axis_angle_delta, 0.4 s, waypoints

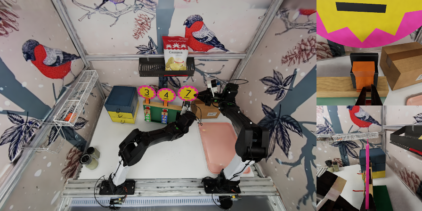R 431 -170 341, 21 98 0, 97 -21 -8, 2. L 409 -118 225, 94 -23 -26, -24 -97 0, 6. Camera -116 61 899, 64 0 -77, -1 -100 -1

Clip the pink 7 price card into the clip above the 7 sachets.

right position: 0.1 0.0 -0.2; rotation: 0.04 0.91 -0.41 0.5; gripper: 0.0
left position: 0.2 0.3 -0.2; rotation: 0.37 0.00 0.93 1.2; gripper: 0.5
